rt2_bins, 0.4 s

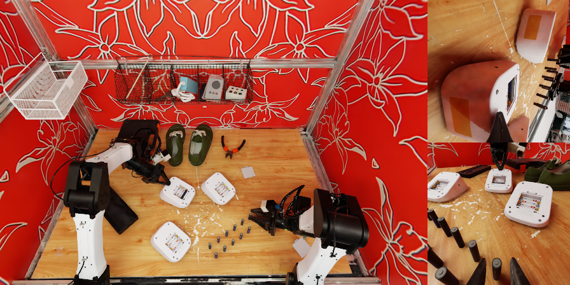R 257 -200 43, 33 91 -24, 94 -34 1, 25. L 387 144 67, -14 -70 -70, -31 -64 71, 0. Camera -110 -45 873, 67 0 -75, 0 -100 0

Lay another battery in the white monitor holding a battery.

0 128 128 127 128 128 128 186 128 128 128 128 128 128 255
